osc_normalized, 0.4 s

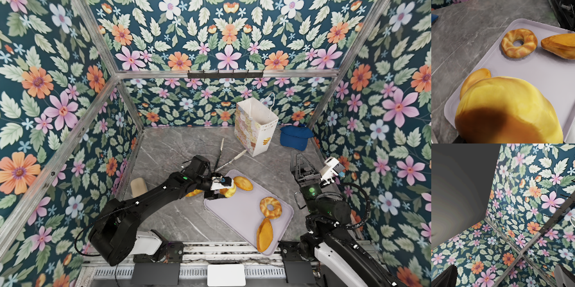R 224 -208 400, 74 34 58, 66 -25 -70, 94. L 216 23 158, 3 -81 -59, -98 10 -19, 59. Camera -115 62 881, 63 0 -77, -1 -100 -1

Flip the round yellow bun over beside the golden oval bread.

[0.090, 0.229, -0.137, -0.398, -0.152, 0.122, -1.00, 0.231, 0.155, 0.176, -0.416, -0.012, 0.171, -0.18]
